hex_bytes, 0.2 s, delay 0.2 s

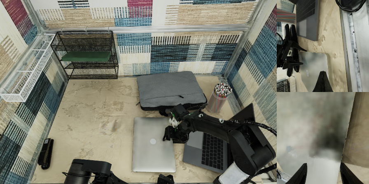R 142 843 369, -38 93 -1, 93 37 -3, 56. L 123 824 184, 45 58 68, -11 79 -60, 0. Camera 876, -2 77 64, 100 3 0

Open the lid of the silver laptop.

800800800800800800633800800800800800800FFF
